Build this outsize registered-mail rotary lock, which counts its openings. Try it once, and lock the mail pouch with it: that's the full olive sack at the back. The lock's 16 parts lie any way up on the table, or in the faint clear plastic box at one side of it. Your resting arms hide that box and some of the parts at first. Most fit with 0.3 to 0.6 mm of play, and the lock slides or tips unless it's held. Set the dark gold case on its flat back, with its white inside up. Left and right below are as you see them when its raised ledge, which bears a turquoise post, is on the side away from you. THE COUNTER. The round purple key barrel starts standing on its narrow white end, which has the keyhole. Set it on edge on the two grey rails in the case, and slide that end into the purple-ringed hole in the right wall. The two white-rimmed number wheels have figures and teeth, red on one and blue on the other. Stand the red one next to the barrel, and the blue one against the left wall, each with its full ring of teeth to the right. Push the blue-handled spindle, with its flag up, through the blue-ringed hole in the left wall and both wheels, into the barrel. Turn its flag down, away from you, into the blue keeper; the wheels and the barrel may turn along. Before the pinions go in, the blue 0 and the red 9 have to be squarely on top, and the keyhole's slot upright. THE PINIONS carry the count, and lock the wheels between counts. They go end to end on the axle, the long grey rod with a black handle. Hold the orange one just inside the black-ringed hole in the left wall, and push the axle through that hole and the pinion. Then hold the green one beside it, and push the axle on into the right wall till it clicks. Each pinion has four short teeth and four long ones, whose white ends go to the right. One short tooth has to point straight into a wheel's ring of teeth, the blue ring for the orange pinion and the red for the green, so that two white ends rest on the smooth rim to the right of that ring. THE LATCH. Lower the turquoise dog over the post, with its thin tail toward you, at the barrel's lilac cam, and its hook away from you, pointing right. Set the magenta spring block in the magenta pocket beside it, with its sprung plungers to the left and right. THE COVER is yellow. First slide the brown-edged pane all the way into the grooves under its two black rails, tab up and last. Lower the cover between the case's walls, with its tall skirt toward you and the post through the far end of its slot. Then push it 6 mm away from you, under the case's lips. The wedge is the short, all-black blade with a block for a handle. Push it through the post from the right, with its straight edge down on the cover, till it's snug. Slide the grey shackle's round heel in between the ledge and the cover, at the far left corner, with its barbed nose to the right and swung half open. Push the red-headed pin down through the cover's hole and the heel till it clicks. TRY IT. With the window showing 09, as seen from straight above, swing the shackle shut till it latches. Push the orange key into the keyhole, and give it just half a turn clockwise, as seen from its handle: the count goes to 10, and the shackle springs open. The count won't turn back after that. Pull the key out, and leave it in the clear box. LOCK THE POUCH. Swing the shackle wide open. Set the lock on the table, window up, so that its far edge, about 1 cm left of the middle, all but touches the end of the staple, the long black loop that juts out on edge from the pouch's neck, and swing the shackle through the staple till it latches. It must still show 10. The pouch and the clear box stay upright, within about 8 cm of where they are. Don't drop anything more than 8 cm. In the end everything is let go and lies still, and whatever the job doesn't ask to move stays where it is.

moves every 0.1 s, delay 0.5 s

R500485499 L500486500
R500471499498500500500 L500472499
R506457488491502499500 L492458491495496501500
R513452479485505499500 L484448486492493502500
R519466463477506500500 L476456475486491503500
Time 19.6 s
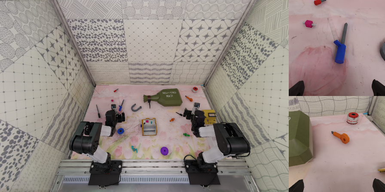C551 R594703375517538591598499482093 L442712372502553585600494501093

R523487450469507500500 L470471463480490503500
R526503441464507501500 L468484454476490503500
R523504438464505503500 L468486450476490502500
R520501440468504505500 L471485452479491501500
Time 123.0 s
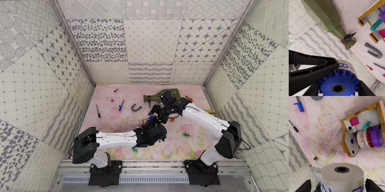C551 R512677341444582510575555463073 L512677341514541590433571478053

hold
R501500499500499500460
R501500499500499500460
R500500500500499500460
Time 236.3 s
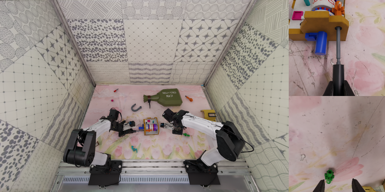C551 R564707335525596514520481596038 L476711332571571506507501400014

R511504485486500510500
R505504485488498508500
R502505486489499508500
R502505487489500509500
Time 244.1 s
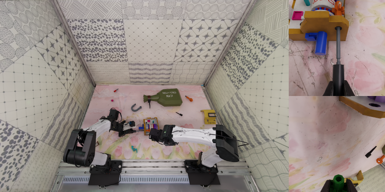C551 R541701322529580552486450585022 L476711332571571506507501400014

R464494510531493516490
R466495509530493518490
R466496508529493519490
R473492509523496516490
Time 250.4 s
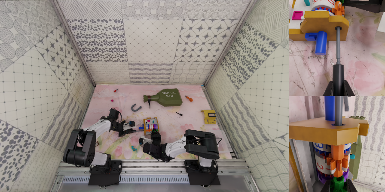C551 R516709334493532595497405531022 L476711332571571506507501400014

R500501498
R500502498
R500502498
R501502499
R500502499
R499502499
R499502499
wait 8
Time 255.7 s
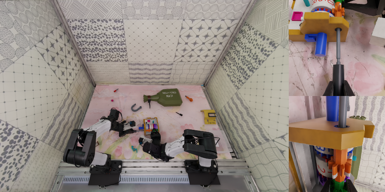C551 R516710335494531595497405531022 L477711332571571506507501400014

R489497497498497505490 L506500499
R489497497498497505490 L506500499
R489497497498497505490 L507500499
R489497497498497505490 L506499499
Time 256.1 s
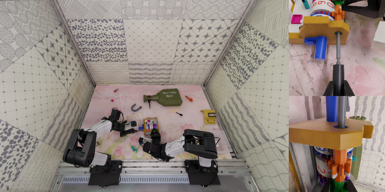C551 R516710335494531595497405531022 L479711332571571506508501400014

R490497498499498505490 L504499499
R491497498499498505490 L504498499502500499490
R492497499499498504490 L504498499
R492497499499498504490 L503498499
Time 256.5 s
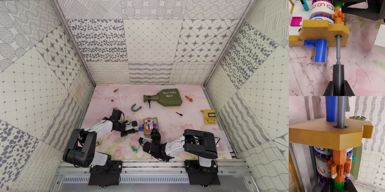C551 R516710335493532595497405532022 L480711332570571506507502400014

R492497499499499504490 L503498498
R496498500500500503490 L502499498
R498498501500501501490 L500500499501500500490
R500498502
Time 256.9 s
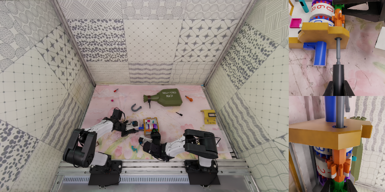C551 R516710335493532594498405532022 L481711332570571506508501400014

R502499502501501500490
R505499502501502498490
R504499502
R504499501
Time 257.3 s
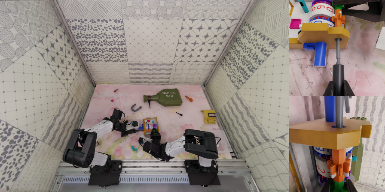C551 R516710335492533594499405533022 L481711332570571506508501400014

R504499501
R504499501
R504499501
R504499501
R504499501
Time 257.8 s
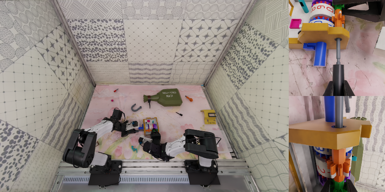C551 R516710335492533594499406533022 L481711332570571507508502400014

R503500501
R503500501
R503500501
R503500501
R503500501
R503500500
R503500500
R503500500
R502500501
R502500500
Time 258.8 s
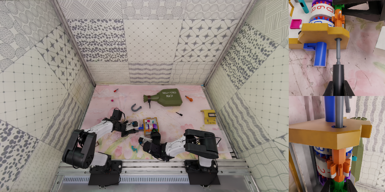C551 R516710335492533594498406533022 L481711332570571507508503400014

R502500500
R502500500
R502500500
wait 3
R496499498500499501509 L503500499
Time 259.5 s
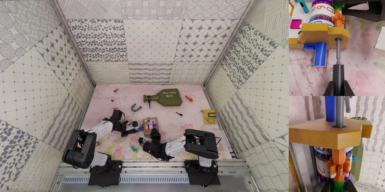C551 R516710335493533594498406533022 L481711332570571507508503400014

R491498497499498503500 L507499499
R488498496499497505500 L509500499
R485497496498497507500 L510500499
R481496496498496508500 L510500499
R477495495498495510500 L510500500
R478495496498495510500 L511500500
R477494496498495510500 L512500500
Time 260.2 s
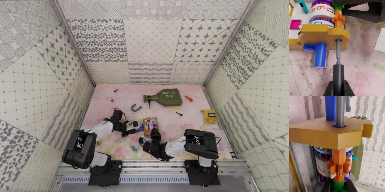C551 R516710335493533594497406533023 L482710332570571507508502400014

R477495496498495510500 L512500501
R477494496498495510500 L513500501
R477494496498495510500 L513500502
R476494496498495510500 L513500502
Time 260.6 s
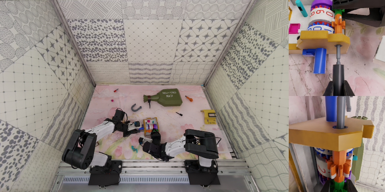C551 R516710335493533594498406533023 L484710331570571507509502400014

R476494496498494510500 L512500502
R476494496498494510500 L513500503501502498490
R476494496498494510500 L513500503501503498490
R476494496498494510500 L513500503501503498490
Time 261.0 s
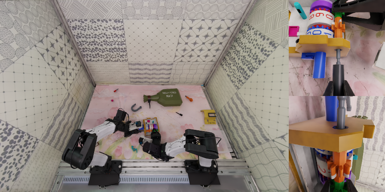C551 R516710335494533594498406533023 L486710331569572508509501400014

R476494497498494510500 L512500503
R477494497498495509500 L512500502
R478494497498495509500 L513496503501503497490
R477493497498495510500 L515493503502504495490
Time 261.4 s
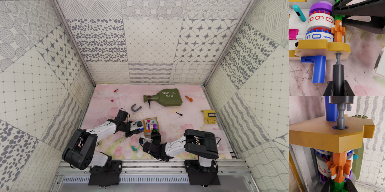C551 R516710335494533594498406533023 L488711331569572508509502400014

R475493496498494512500 L518489504503505493490
R472492495497494513500 L521485504504506491490
R473492496497494513500 L521485505504506491490
R473492496498494513500 L521486505505507491490
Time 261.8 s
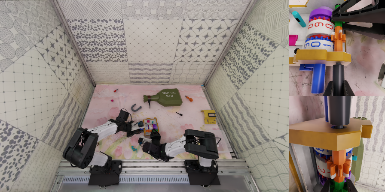C551 R515710334493533594498406533023 L490711331569572508509502400014

R473493496497494513500 L520486505504507491490
R473493496497494513500 L520486505504506491490
R480494498498496511500 L514490504503505494490
R484495499499497509500 L510495504502503496490
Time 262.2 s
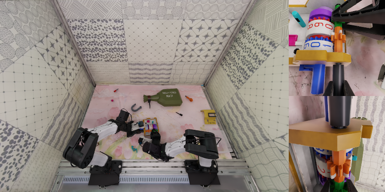C551 R515710334492533594498406533023 L490711331569572508509502400014

R488496500499498507500 L507498504501502498490
R490496501500499506500 L505499504501501499490
R493497502500500505500 L505499504
R496498502500500504500 L505499504
R498498503500501503500 L506499504
R501499503501501501500 L505499504
R504500504501502500500 L505499504
R504500504 L505499504
R504500504 L505499504
R504500504 L505499504
R504500504 L505499504
R504500504 L505499504
R504500503 L505499504
R503500502 L505499504
R503500502 L505499504
R503500502 L505499504
R503500502 L503499501500501499490
R502500502 L501499499500500500490
R502500501 L500500499
R502500501 L500499499500500500516
R502500501 L500500499500500500516
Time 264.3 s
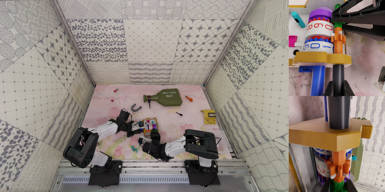C551 R515710334493533594497406533023 L490711331569572507509501400014

R502500501 L500500499500500500514
R503500501 L498500501
R504500501 L497500502
R504501501 L497500502
R503501501 L497500502
R503501501 L498500501
R504501501
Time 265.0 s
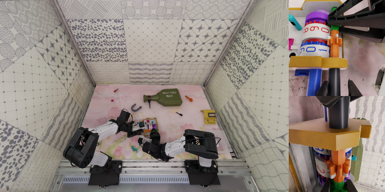C551 R515710334492533594498406533023 L491711331570571506508501400029

R503500501
R504501501
R503500501
R503501501
R503501501 L499502500
R503500501
R503500501
R503500501
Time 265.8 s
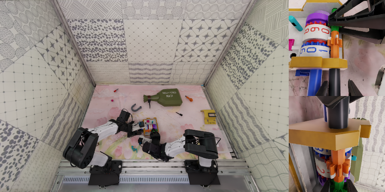C551 R515710334492533594499405533023 L491710331570571507508501400029

R503501500
R503500500
R502500500
R503500500
R503500500
R502500500
R502500500
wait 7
R501500500500500499514
R500500500500500500508
R498501499
R493502496498497501500
R493502496498497501500
R493502496498497501500
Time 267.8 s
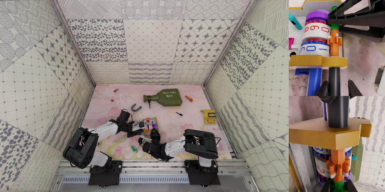C551 R516710335494532595499405532028 L491711331570571507508501400029

R494502497498497501500
R495502498498497501500
R495502498498498501500
R496501498
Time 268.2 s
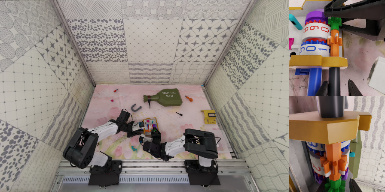C551 R517709336496531595499405531031 L491711331570571507508501400029

R496500499
R497500499
R498499500
R498499500
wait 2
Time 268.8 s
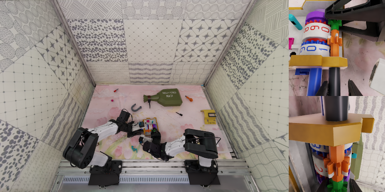C551 R516710335494533594498405533031 L491711331570571507508501400029

hold
hold
hold
R500498495 L496496499
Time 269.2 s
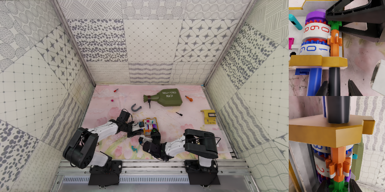C551 R516710335494533594499406533031 L491711331570571507508501400029

R499497489 L493492498
R501489478499500500500 L484483497498499501500
R506481471498502501500 L478472496498499501500
R514470482492507503500 L484468494493497503500
R521466496486512505500 L493469491488495505500
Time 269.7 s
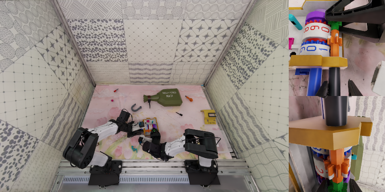C551 R516710335494533594499406533031 L491711331570571507509501400029

R529472506481515505500 L498478486482492507500
R534481507478515504500 L498485483479488510500
R536491504476513503500 L496489482479485512529
R535495502476512504500 L495491483480483513529
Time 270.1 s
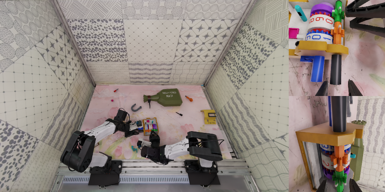C551 R512705326489537592501407537031 L485706331567573509514499401029

R533494502476512506500 L494492484482482513515
R530493502477513509500 L494492484483481514500
R528493501477513511500 L494491485485480514500
R527494500477512511500 L495491485487479515500
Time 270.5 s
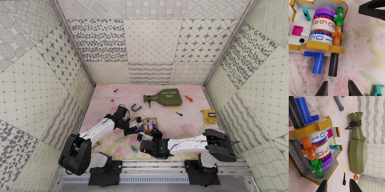C551 R517694329497552586518416551031 L485701328562579502523484404042

R526495500478512512500 L494492486488477515500
R524495500479512513500 L494493486490477515500
R523496499480512515500 L492494486491476515500
R521496499480512516500 L493493487493475515500
